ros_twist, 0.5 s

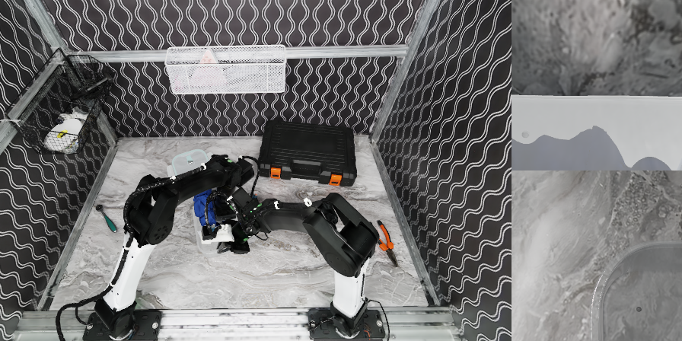R 200 47 57, -18 65 -74, 97 25 -1, 6. L 330 56 34, -3 19 -98, -97 -26 -2, 50. Camera -156 -72 869, 64 1 -77, -1 -100 -2

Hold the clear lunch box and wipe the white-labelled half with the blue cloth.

right_twist: {linear: {x: 0.000, y: 0.000, z: 0.000}, angular: {x: 0.00, y: 0.00, z: 0.00}}
right_gripper: {position: 0.000}
left_twist: {linear: {x: -0.002, y: 0.008, z: 0.002}, angular: {x: -0.04, y: -0.02, z: -0.02}}
left_gripper: {position: 0.012}
